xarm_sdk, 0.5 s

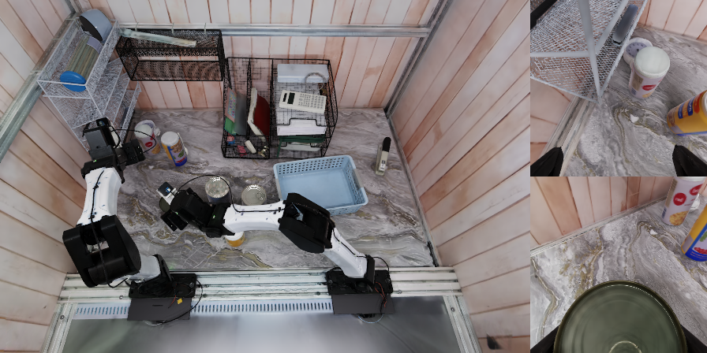R 227 282 113, 53 69 -49, 80 -60 1, 75. L 376 444 197, 71 26 -66, 35 -94 0, 87. Camera -189 0 948, 53 -2 -85, -2 -100 1
right.set_servo_cartesian([227.1, 281.7, 112.9, 178.5, -60.4, 54.6])
right.set_gripper_position(735)
left.set_servo_cartesian([375.6, 443.6, 197.4, 180.0, -48.9, 20.4])
left.set_gripper_position(850)

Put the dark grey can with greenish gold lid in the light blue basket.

right.set_servo_cartesian([240.9, 252.3, 236.4, 184.4, -67.5, 40.4])
right.set_gripper_position(573)
